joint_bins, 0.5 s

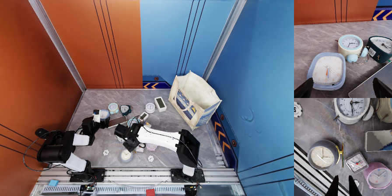R joints 68 103 83 -60 3 19, 150 35 122, 12 14 -98, 75 -66 0, 18. L joints 2 90 18 49 10 3, 373 284 82, 91 -15 -40, -16 -99 2, 94. Camera -120 -59 901, 65 0 -76, 0 -100 0

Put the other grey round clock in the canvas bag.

128 137 112 151 128 128 52 128 128 128 128 128 128 255
